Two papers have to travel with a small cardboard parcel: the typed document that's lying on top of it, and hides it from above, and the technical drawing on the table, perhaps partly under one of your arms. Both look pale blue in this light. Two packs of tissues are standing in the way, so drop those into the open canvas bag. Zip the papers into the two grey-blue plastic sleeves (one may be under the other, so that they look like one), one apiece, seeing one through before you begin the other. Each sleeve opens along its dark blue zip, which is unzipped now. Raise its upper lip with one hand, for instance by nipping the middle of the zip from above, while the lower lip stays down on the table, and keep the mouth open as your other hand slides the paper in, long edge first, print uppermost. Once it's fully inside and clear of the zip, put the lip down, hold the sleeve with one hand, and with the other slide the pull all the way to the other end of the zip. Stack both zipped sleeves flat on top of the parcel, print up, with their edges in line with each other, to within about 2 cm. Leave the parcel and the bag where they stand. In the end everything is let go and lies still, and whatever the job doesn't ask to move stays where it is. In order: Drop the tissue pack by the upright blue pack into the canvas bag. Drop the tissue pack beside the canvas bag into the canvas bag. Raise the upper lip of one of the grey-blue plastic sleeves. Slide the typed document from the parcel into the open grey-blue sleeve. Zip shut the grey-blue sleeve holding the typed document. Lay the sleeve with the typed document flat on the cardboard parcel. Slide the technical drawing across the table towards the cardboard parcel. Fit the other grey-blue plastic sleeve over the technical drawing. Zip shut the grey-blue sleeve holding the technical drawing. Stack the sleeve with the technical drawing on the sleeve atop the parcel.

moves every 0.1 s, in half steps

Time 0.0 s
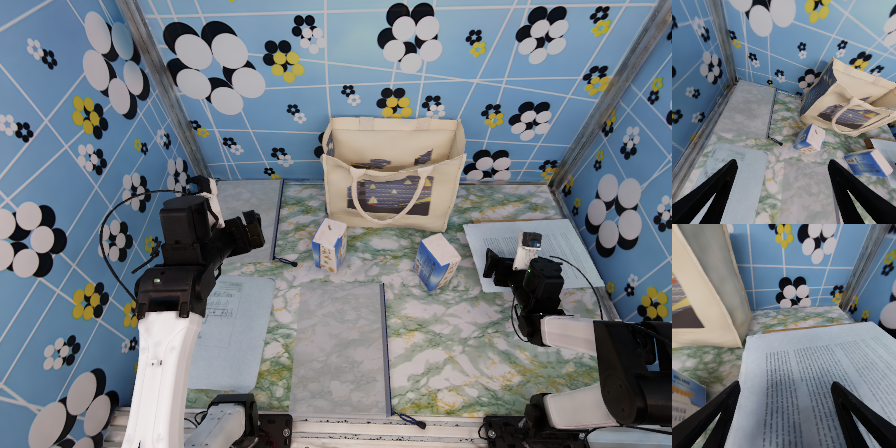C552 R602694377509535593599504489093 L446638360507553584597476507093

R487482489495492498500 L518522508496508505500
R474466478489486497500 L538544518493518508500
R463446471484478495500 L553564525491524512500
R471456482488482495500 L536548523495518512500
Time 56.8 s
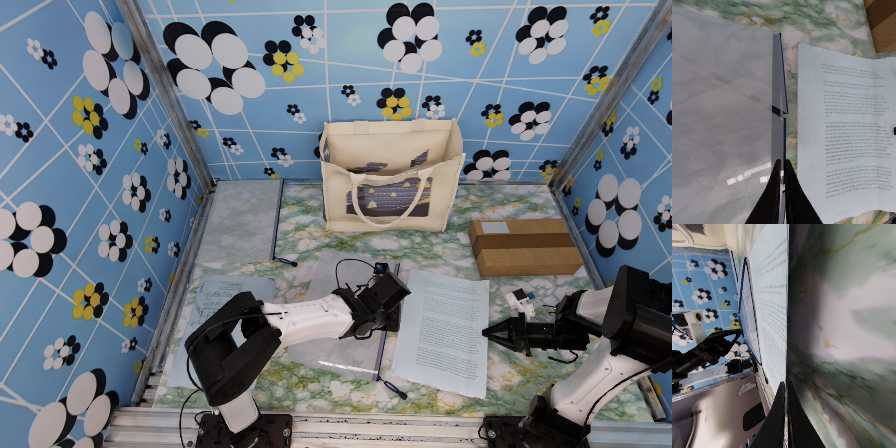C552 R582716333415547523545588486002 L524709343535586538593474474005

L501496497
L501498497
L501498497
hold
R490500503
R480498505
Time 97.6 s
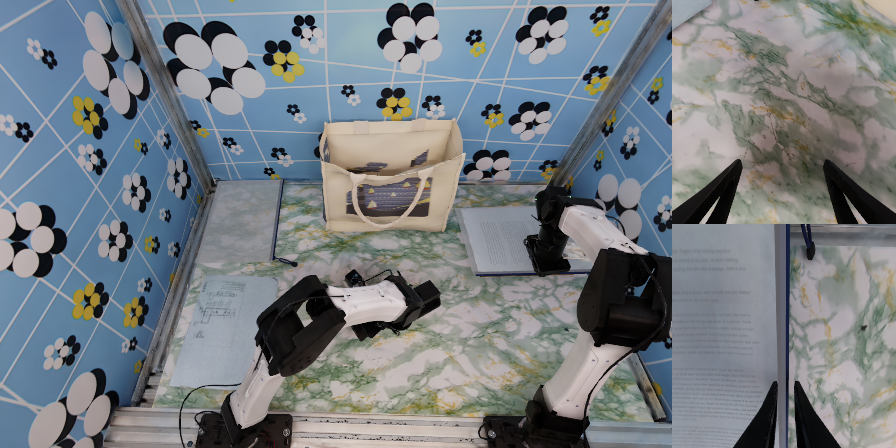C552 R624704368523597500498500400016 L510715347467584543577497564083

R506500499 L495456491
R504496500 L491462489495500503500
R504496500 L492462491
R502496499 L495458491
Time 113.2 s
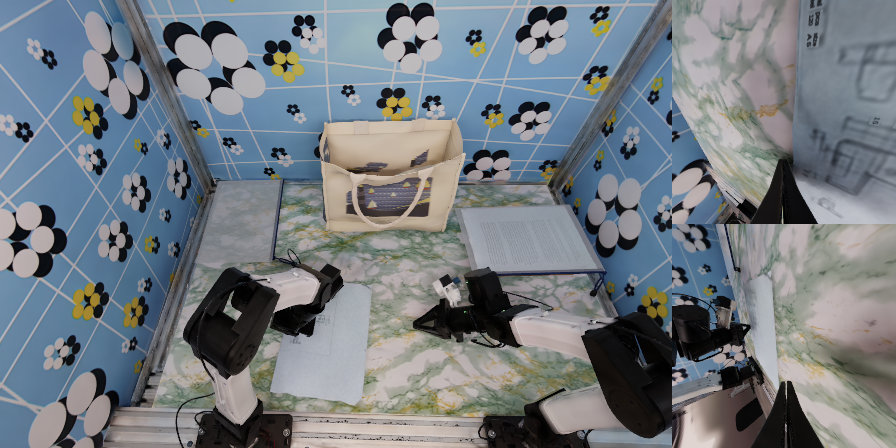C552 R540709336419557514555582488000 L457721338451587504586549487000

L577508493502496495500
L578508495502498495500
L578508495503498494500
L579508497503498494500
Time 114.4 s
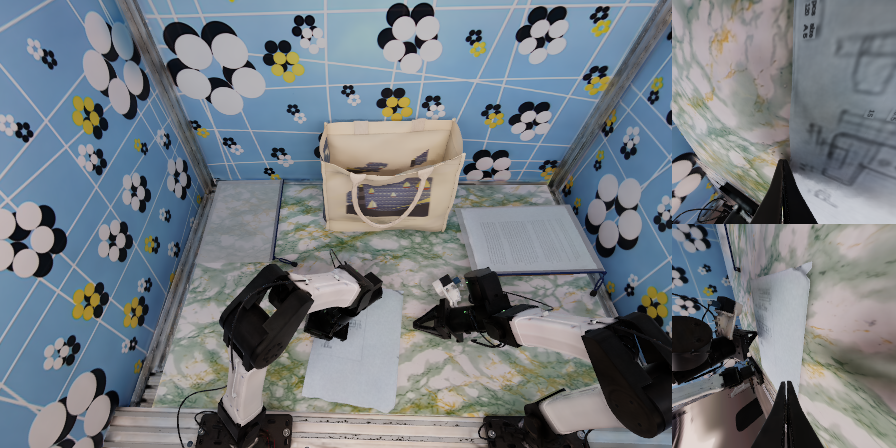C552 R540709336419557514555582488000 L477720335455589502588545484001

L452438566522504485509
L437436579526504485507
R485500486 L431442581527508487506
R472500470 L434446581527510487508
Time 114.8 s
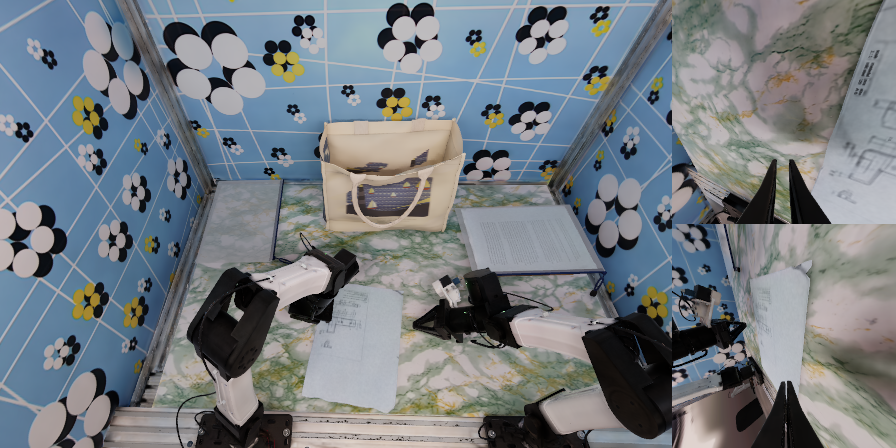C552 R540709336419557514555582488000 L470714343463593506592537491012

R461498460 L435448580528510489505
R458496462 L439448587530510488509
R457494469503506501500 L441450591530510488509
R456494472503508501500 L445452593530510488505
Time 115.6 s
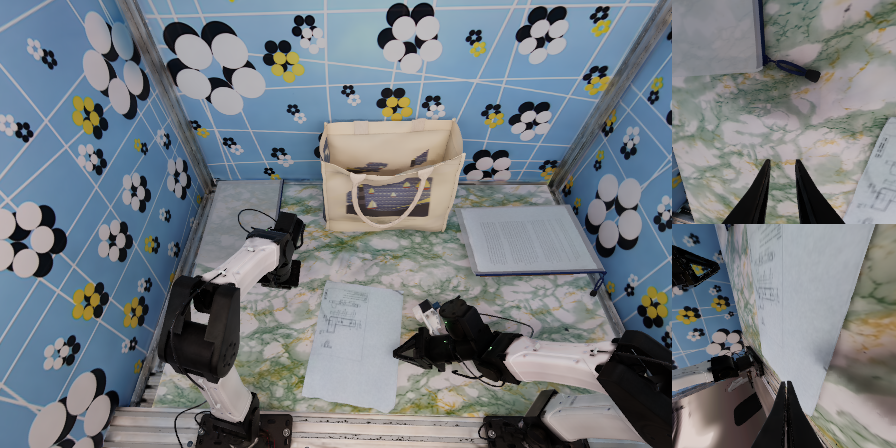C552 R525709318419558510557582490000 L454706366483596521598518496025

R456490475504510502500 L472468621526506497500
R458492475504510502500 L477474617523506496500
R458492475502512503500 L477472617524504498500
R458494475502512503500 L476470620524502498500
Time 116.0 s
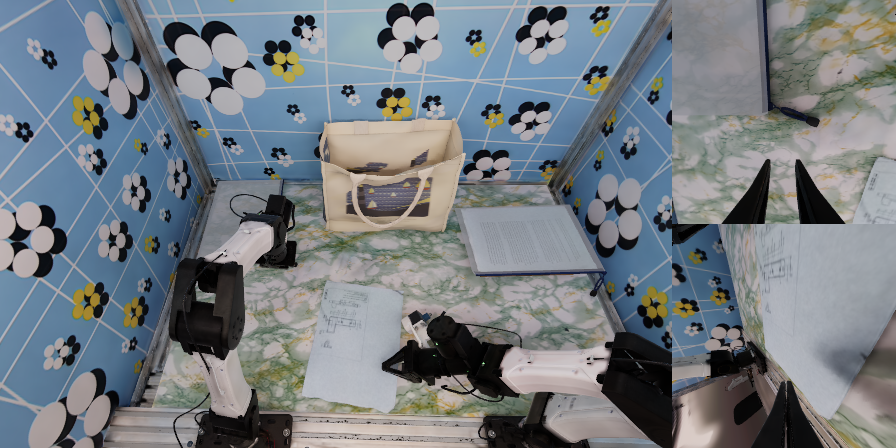C552 R519708312418557510556582490000 L453707379489596526599513496025

R457496474501512502500 L478470619524502498500
R457500474503510501500 L475472618524502498500
R456498475503512501500 L474472616524500498500
R451490479504512502500 L475472613524500498500
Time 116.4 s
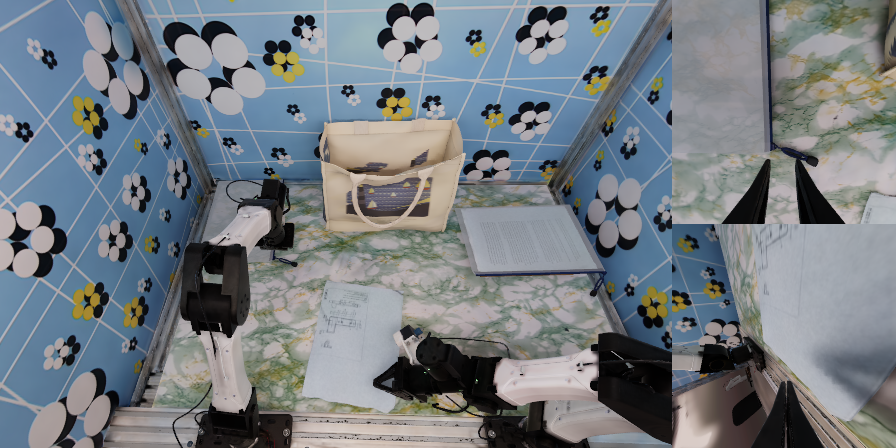C552 R513710303420559509558581490000 L452707396495595531600506498025

R445484481503512505500 L474470616524500498500
R442480482504512507500 L473470614522500499500
R445482481504510507500 L471470606522500499500
R458486491504510507500 L473472578518500504500
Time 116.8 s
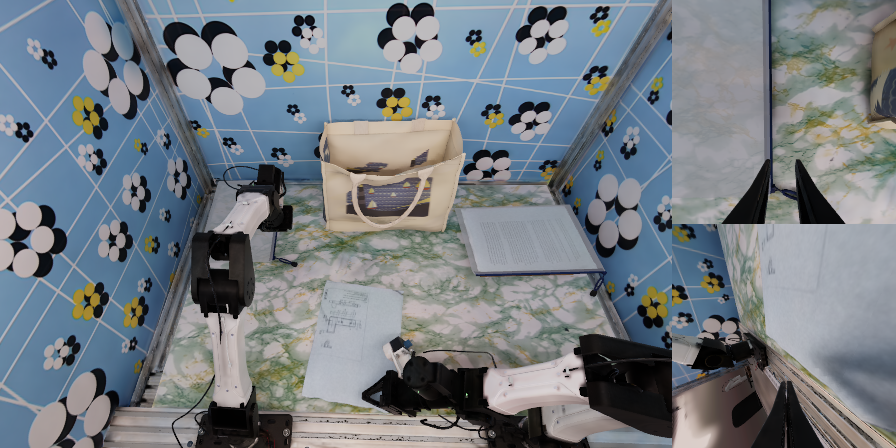C552 R507709296420559510558581490000 L451707412500593538600500498025

R463486496503510505500 L475474560514500504500
R464486497503510505500 L474474556514500504500
R462486494503508505500 L474474559515498505500
R467488494503508505500 L470476552513498506500
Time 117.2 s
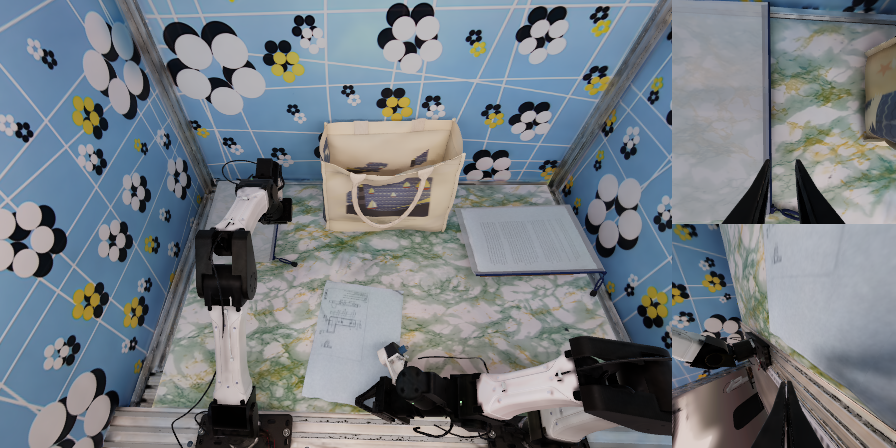C552 R503709294419558511557581489000 L451707418503592540600497498025

R473490497505506504500 L470476545511498507500
R475490500505506504500 L473476541511498507500
R473488501505506504500 L472476536511498507500
R473488501503506505500 L472476536511498507500
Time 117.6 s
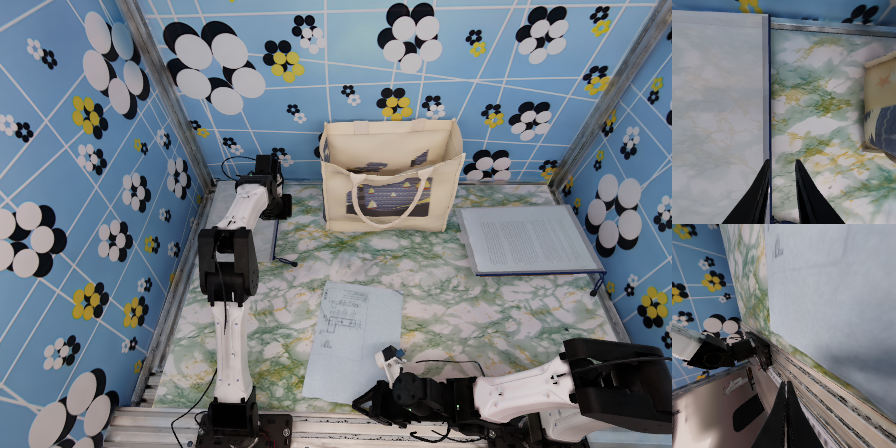C552 R502709292419558512557581489000 L451707422505591541600496498025

R474490499503504505500 L471476535511498507500
R477490499502504503500 L470474536512498509500
R479490500502504503500 L470474528512498509500
R481490504502504503500 L471474526512498509500
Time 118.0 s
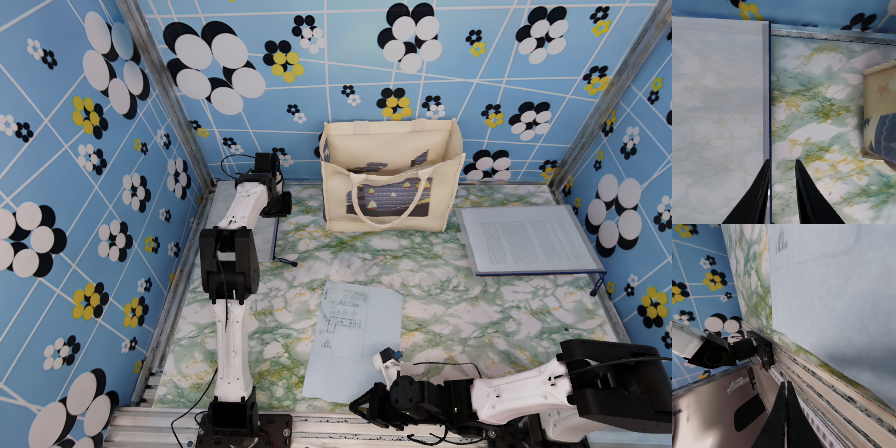C552 R500708291419558512556582488000 L451707424505591541600495498025

R484494504504504502500 L472476520510498510500
R485494506 L472476520510498510500
R485494506 L472476520510498510500
R487494505 L472474523511498512500
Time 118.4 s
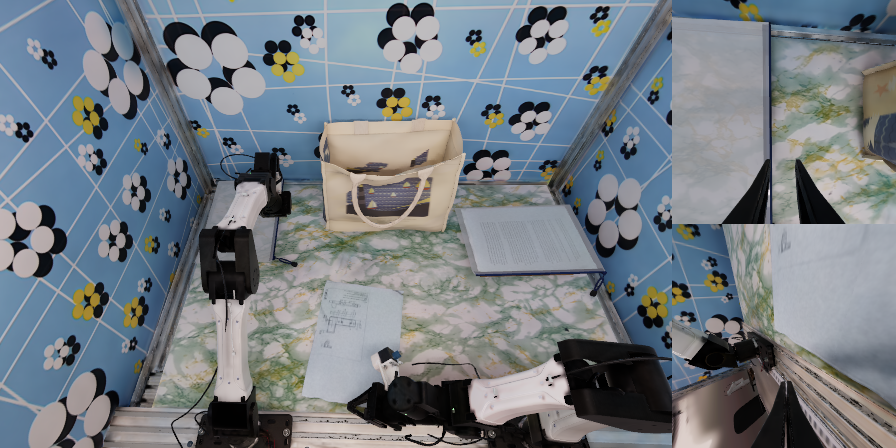C552 R499708292419557513556582488000 L451707424506591542600495498025

R492496502 L474476519510498510500
R497498502 L481484515508498509500
L489492509506498506500
L495494507
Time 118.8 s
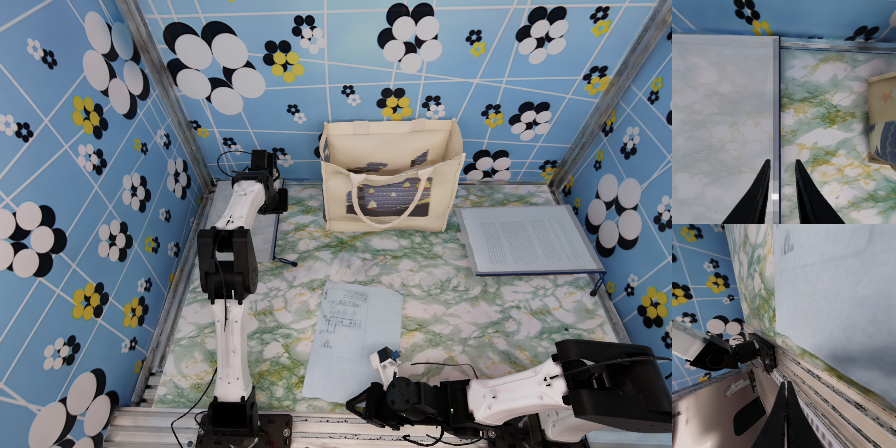C552 R499708292419557514556582489000 L447705426502589545600499499025

L498494505
hold
hold
hold
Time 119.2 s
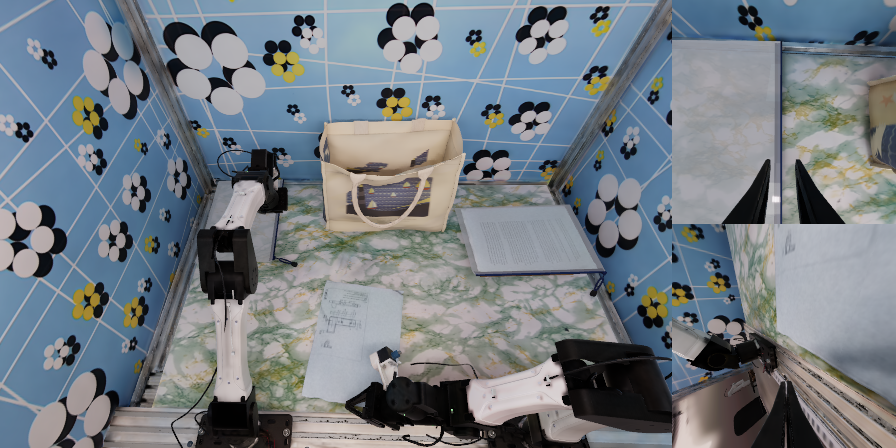C552 R498707292419556514555583489000 L447704427501589546600499499025

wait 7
R495520498499500494500
R486540496498500488500
R482558496496502481500
R483562494495502480500
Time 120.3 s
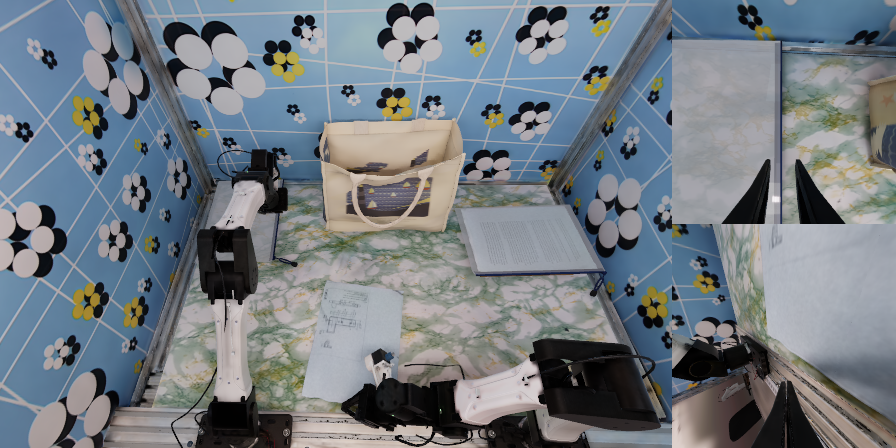C552 R496713292422561514560579488000 L447704427501589546600499499025

R492550493496502484500
R500544496498502488500
R508538498499502489500
R508536498500500491500
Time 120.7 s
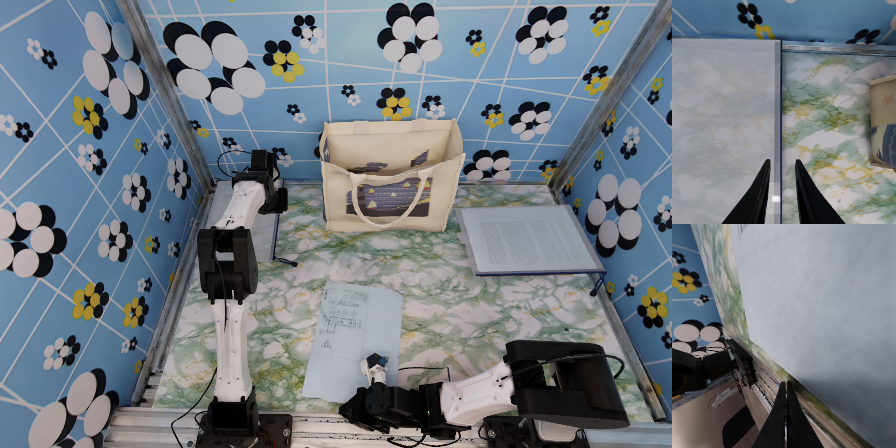C552 R494720292426566513565575487000 L447705427501589546600499499025

R504520502500498496500
R506516506501494497500
R514518517499494494500
R519518526501492493500
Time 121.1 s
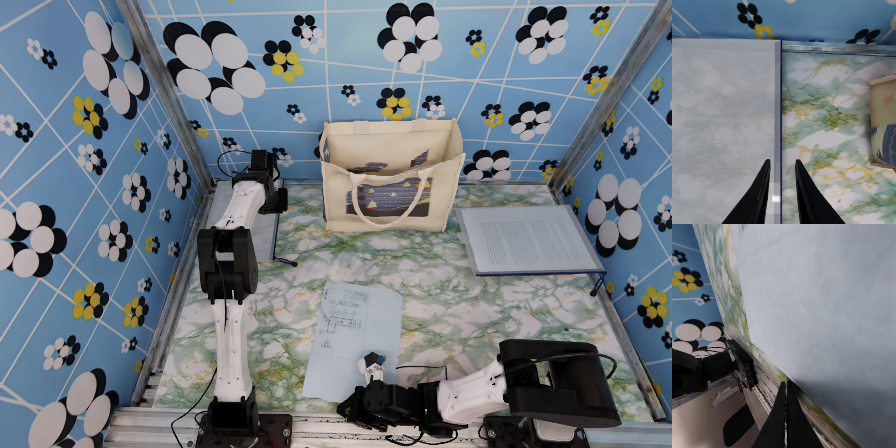C552 R493720292425565513564576487000 L447705427501589546600499499025

R522518536501494493500
R523518537500494491500
R525518536500494491500
R524520535500492491500
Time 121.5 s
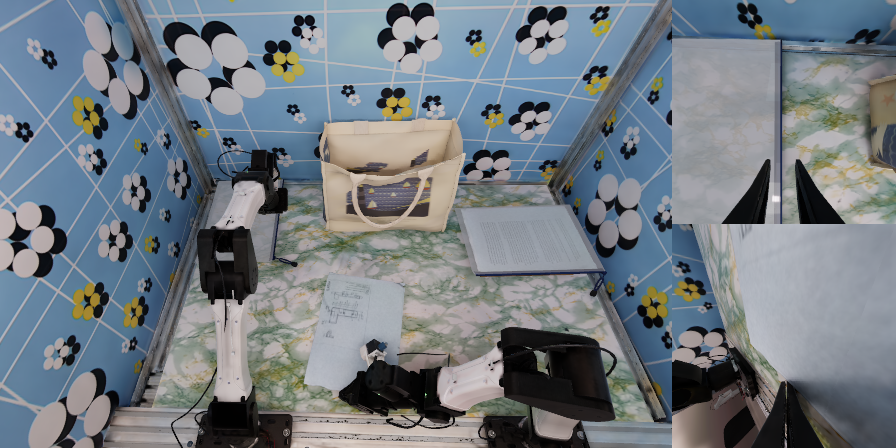C552 R495720301425565513564576487000 L447705427501589546600499499025

R524520535500492491500
R523520533500492491500
R519514521498494492500
R517510509498494492500
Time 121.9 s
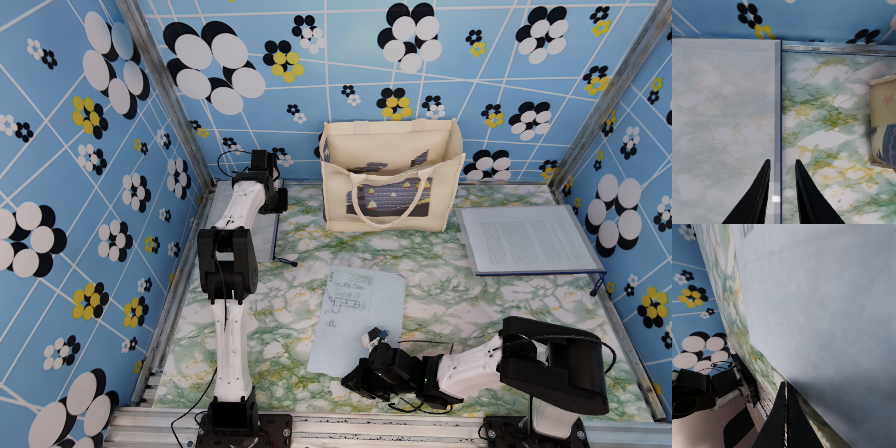C552 R496720307425565513564576488000 L447705427501589546600499499025

R514492497498494492500
R513474495498494492500
R524458502499496494500
R531446514
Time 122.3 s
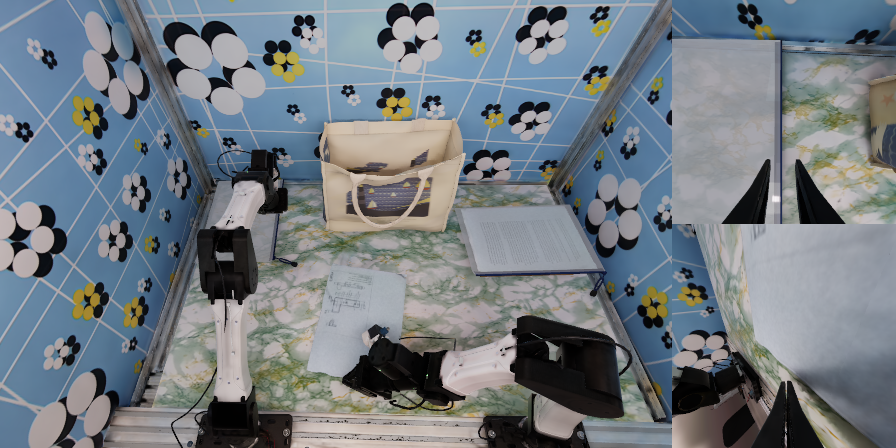C552 R497716308426566512565575488000 L447704427501589546600499499025

R553462532500498500500
R569482541500498500500
R584500542499498498500
R569512521498494497500
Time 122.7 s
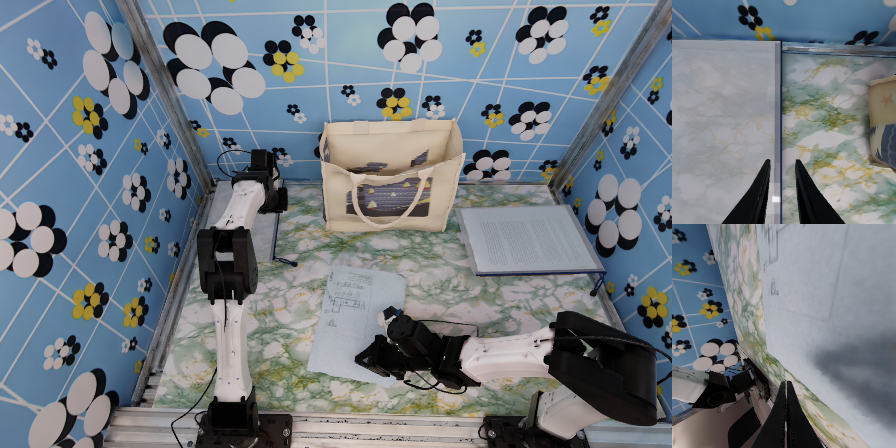C552 R506711318425564517562577486000 L447704427501589546600499499025

R564508516497492499500
R565504521499490503500
R579502533498492504500
R560502521499492503500
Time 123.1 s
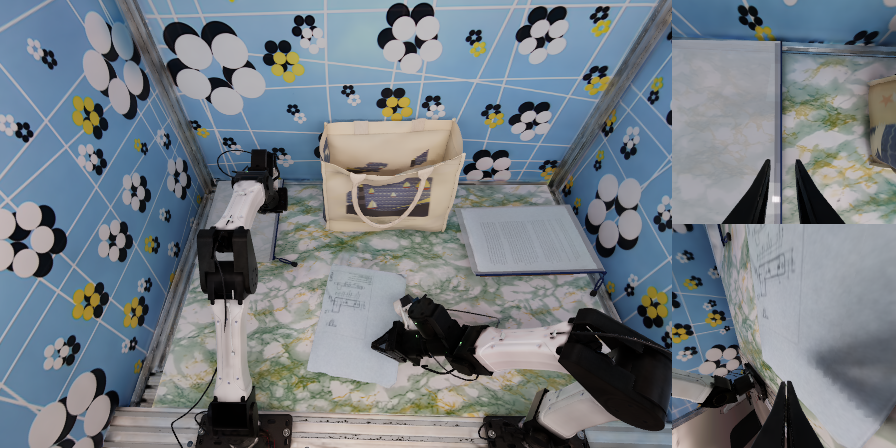C552 R514711325424563518561578485000 L447704427501589546600499499025

R556504514500488504500
R560508512498488505500
R571510520498490505500
R556506514500490504500
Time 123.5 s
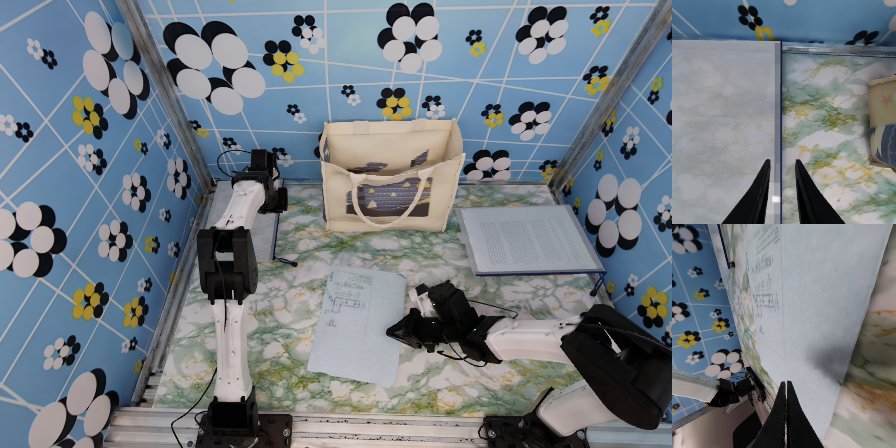C552 R525711334423560520558580485000 L447704427501589546600499499025

R545506502498486505500
R539508496498486505500
R537510497496488505500
R533514493495490503500
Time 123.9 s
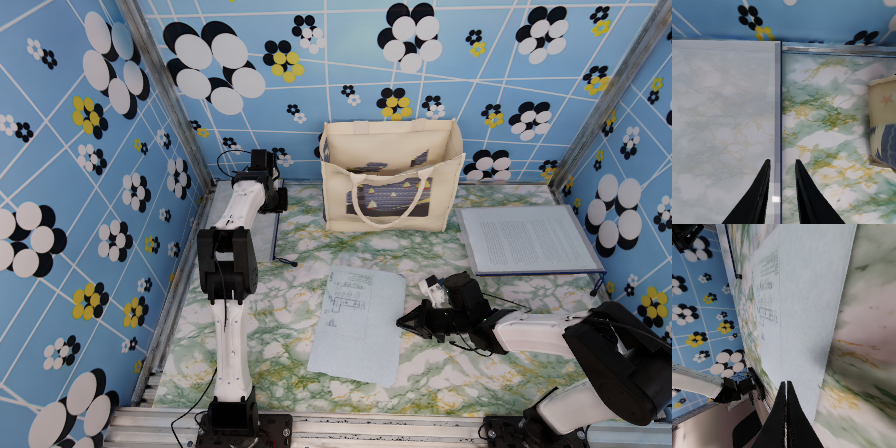C552 R531710338421557521556582487000 L447704427501589546600499499025

R527516487494490501500
R522514485494490501500
R518512487494492501500
R516510488494492501500
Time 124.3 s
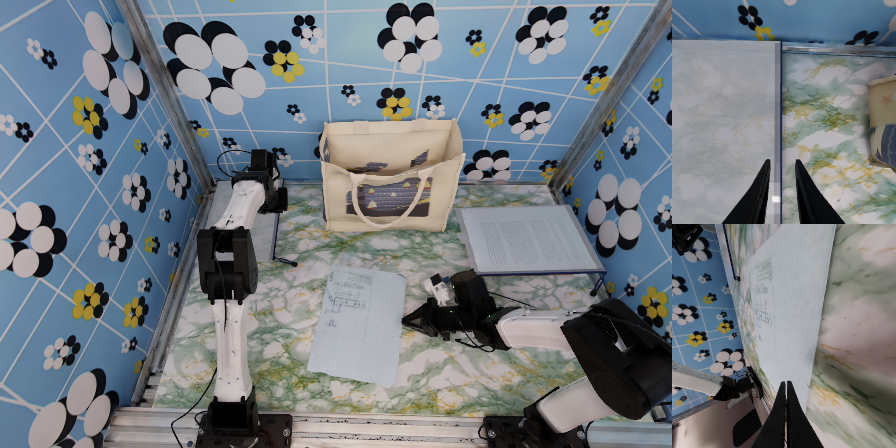C552 R534711339420557520556582488000 L447704427501589546600499499025

R517508490495492503500
R517506493495492503500
R511504491495494503500
R504504486495492503500
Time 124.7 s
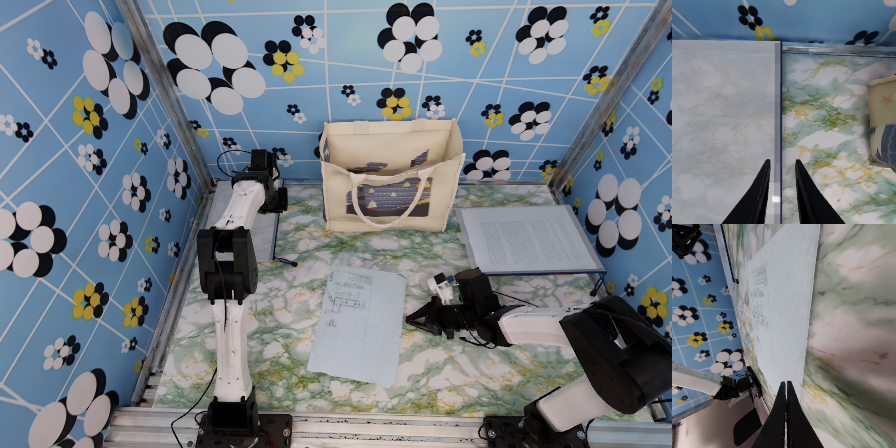C552 R536712341420557520556582487000 L447704427501589546600499499025

R501502486497494502500
R501502486497494502500
R501502486497494502500
R501502486497494502500
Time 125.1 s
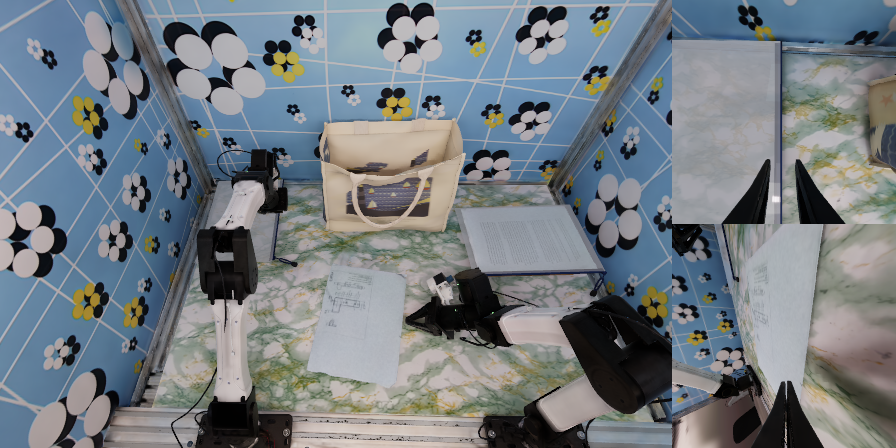C552 R536712340420557518555582488000 L447704427501589546600499499025

R500502488497496502500
R501502490
R501502493
R502504495
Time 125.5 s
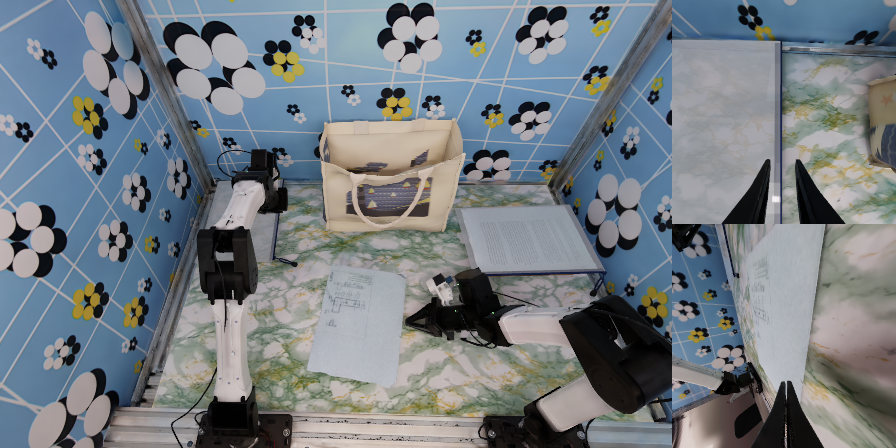C552 R536712339419556517555583488000 L447704427501589546600499499025

R502502496
R502504496
R502504496
R502504496
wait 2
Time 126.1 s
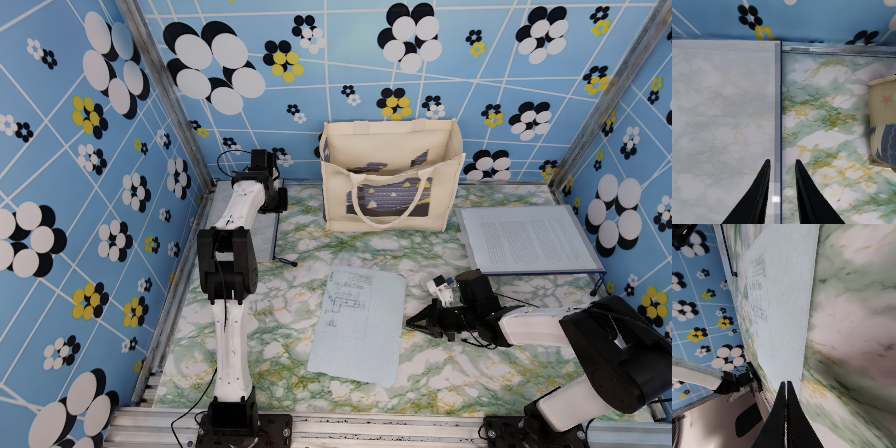C552 R536713339419556516555583487000 L447704427501589546600499499025

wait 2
R502504503500500500504 L499532498
R503510505 L497562499
R502510503 L498556501
R502514503 L498552513
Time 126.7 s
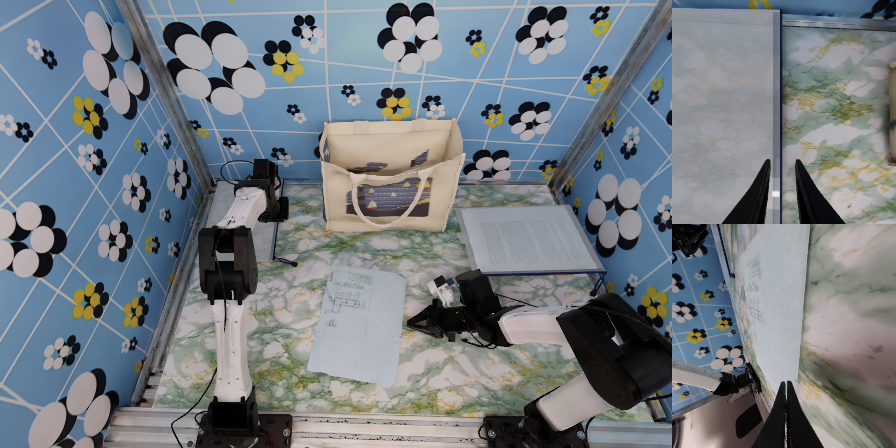C552 R537714339419557516555582487000 L447711424501591542600499499025

R502516503 L496550521509500500500
R503518505 L496556518507500501500
R505520504 L496556514
R500510504 L497552515
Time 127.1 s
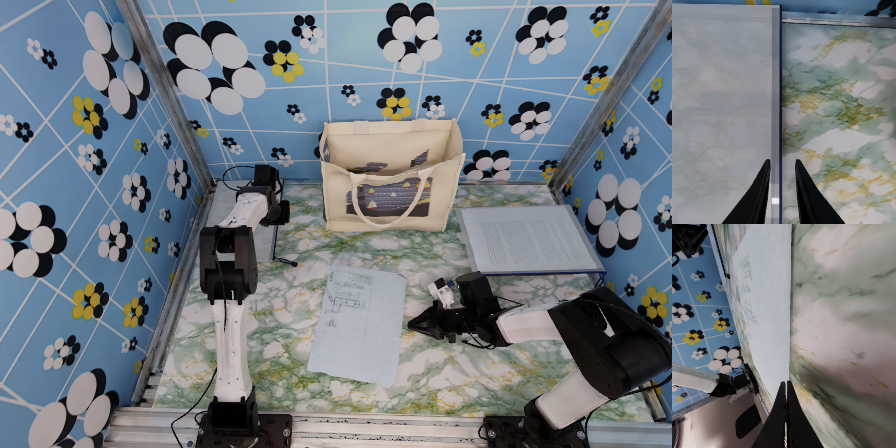C552 R538717339420557516556582486000 L447716425501589546600499499025

R498504505 L496556514
R498500504 L496554509
L497554506
L497550502496500500494
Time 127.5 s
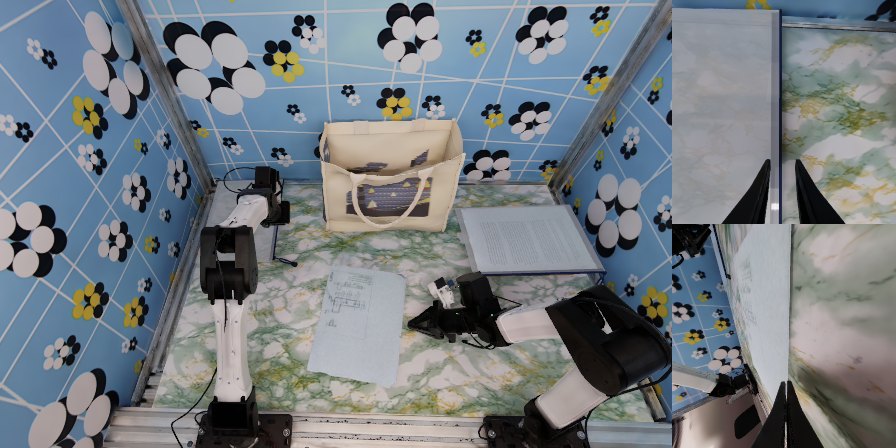C552 R538717340419557516555582487000 L447717426501588547600499499025

L497546502496500500494
L497544502496500500489
L497546502496500500490
L497540499496500500491
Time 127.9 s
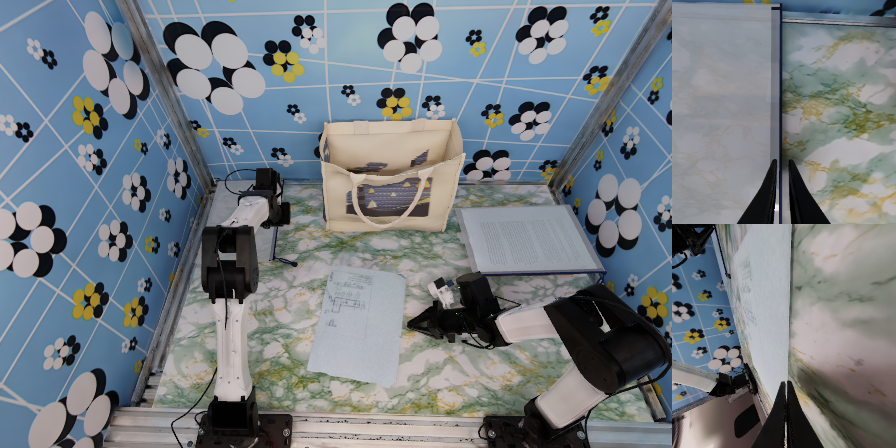C552 R538717340419556516555583487000 L447719427501588548600499499010

L496528498496500500494
L497530490493500499495
L498528488491500500500
L501528486490502499500
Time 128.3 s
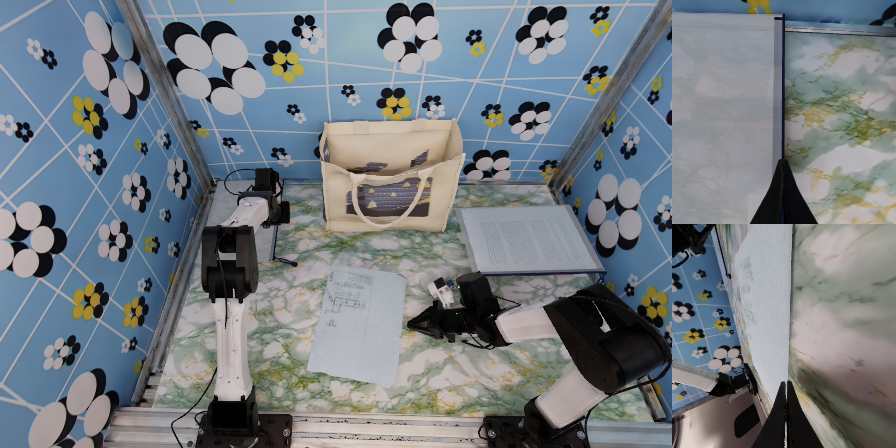C552 R538717340419556516555583488000 L446719429501587550600499499000

L502526483490502499500
L502526483488502500500
L501518481490500499500
L502508483490500499500
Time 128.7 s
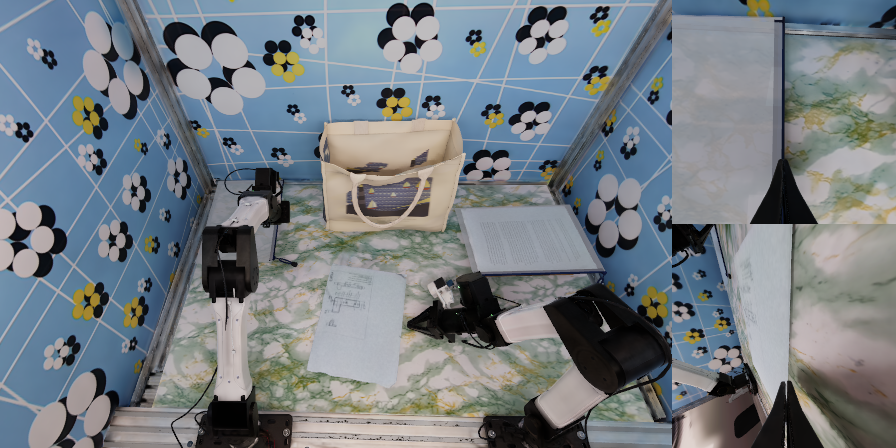C552 R538717340419556516555583488000 L446719429501586550600499499000

L501496481491500500500
L502484483491502500500
L501468481490502494500
L502456483491502489500
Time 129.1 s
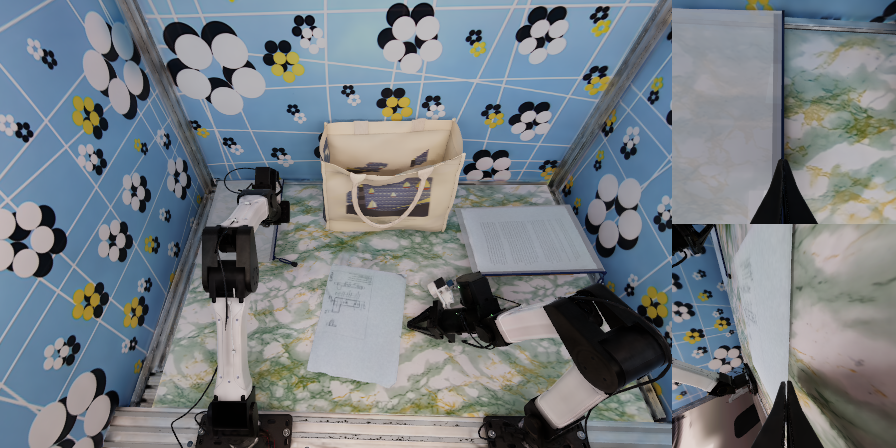C552 R538717340419556516555583488000 L447718428502588547600499499000

L502446487495500487500
L502448496500500488500
L503438505506500490500
L505432513510500490500
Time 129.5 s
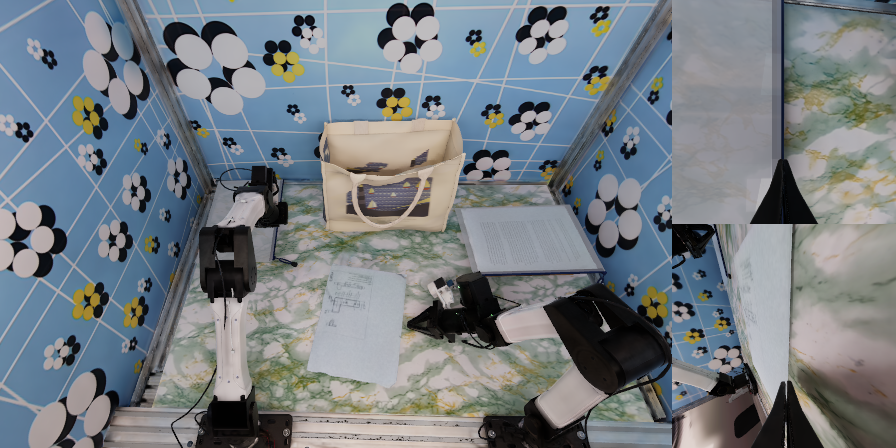C552 R538717340419556516555583488000 L446718424506591540600494499000

L503426517513500490500
L501420522516498491500
L500414525517498490500
L502410529518498492500
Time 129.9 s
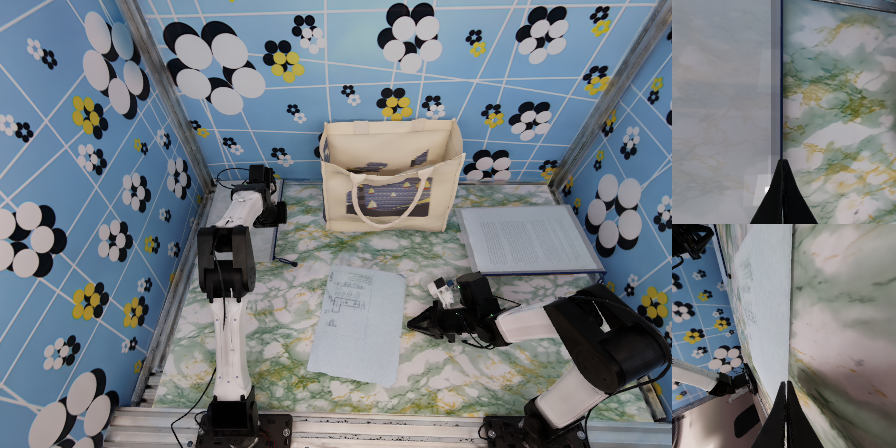C552 R538717340419556516555583488000 L447717423509592538600491499000

L502410529518500492500
L501416527519500494500
L502426524518500495500
L501432522519498496500
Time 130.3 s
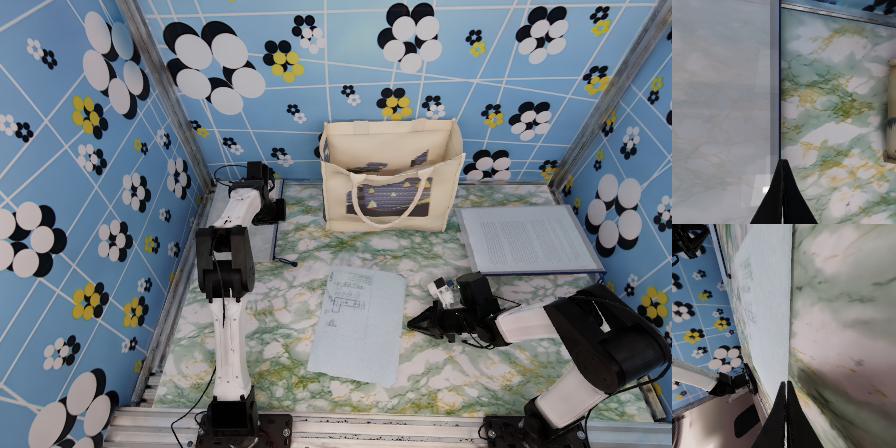C552 R538717340419556516555583488000 L447715423511592538599488499000

L500432525519498496500
L500432525520498498500
L500430525520500498500
L500432525520500498500
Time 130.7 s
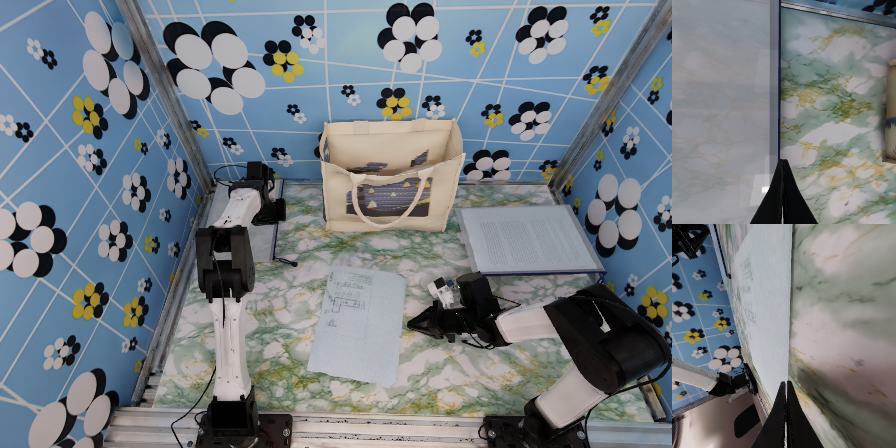C552 R538717340419556516555583488000 L447715423512592538599488499000

L500434525518500499500
L499438523518500499500
L498452517513500499500
L499476507507500501500
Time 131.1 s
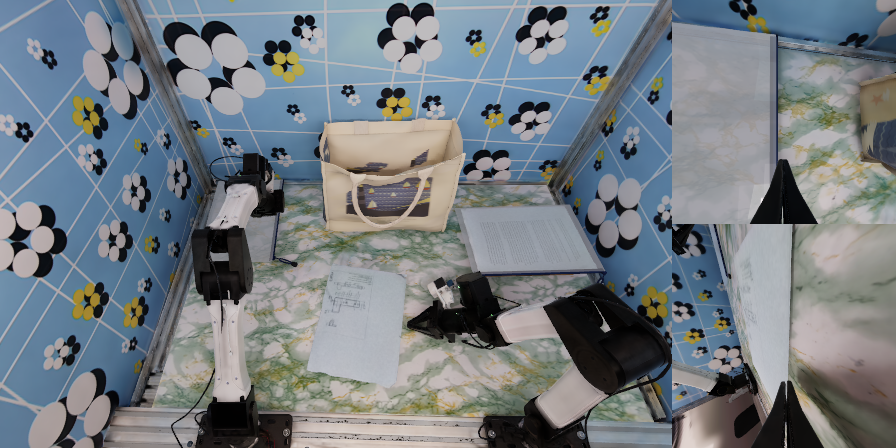C552 R538717340419556516555583488000 L447707427512588546599487498000

hold
L500516496
L500516496
L500516496
L500516496
L500516496
L500516496
L500516496
L500516496
L500516496
L500514496
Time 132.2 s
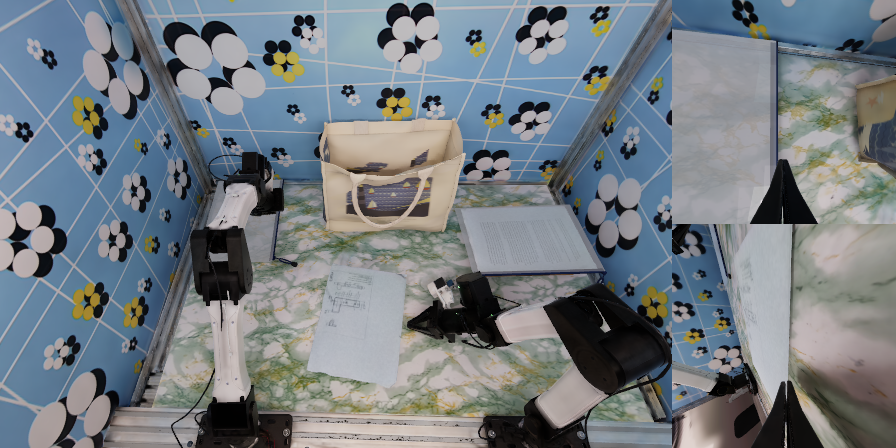C552 R538717340419556516555583488000 L447705427512587547599487498000

L501512497
L501510497
L502508499
L502508499
L502506499
L500506500
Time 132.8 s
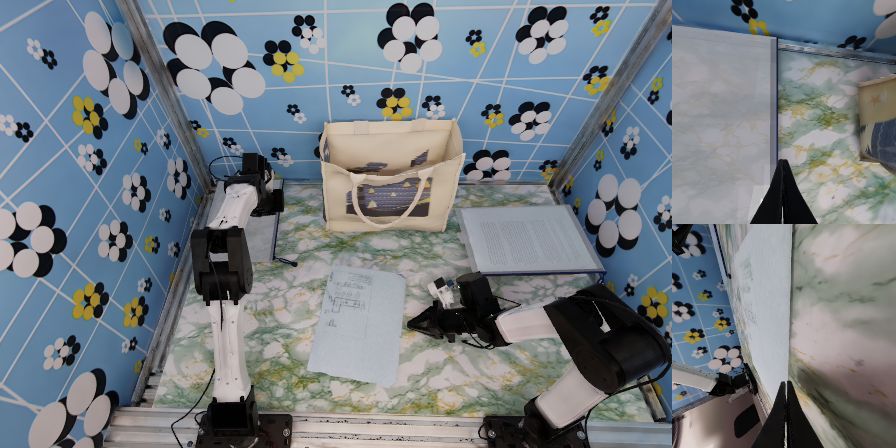C552 R538717340419556516555583488000 L447706427512588546599487498000

L500504500
hold
hold
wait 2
L500514500499500507512
